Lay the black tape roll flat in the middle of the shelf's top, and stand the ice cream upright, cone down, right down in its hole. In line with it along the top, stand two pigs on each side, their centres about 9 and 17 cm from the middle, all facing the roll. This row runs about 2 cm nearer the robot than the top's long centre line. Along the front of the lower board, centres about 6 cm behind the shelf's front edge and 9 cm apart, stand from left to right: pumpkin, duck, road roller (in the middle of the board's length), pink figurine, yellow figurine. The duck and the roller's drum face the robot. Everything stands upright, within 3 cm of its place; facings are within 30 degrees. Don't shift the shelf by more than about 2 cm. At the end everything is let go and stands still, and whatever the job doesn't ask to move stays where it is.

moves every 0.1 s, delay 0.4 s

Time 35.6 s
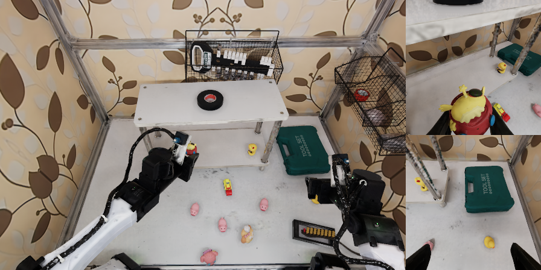C550 R593668344500557582600500500093 L489651362549534581586500448040

L514469540494498503500
L512483547494497503500
L509492551494496504500
L507503546494497504500
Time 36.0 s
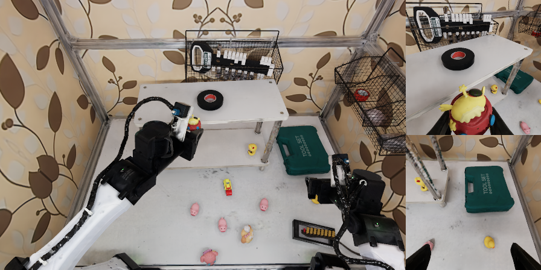C550 R593668344500557582600500500093 L493622364550526582585500448040

L507508542494498504500
L504519529493499504500
L503526520492499505500
L502527511493500504500
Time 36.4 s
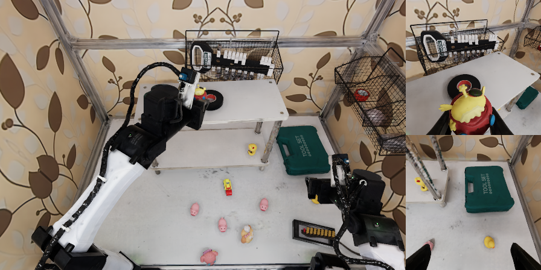C550 R593668344500557582600500500093 L497609380546526585588500452040

L502521508495500503500
L501517508496500502500
L501517508496500502500
L501517508496500502500
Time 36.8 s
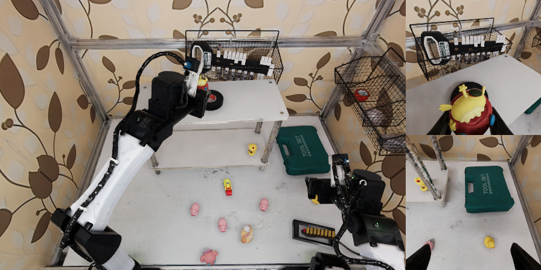C550 R593668344500557582600500500093 L498610386545530584588500453040

L501516508496500502500
L501516508496500503500
L502515506497500502500
L501510503
L500503500
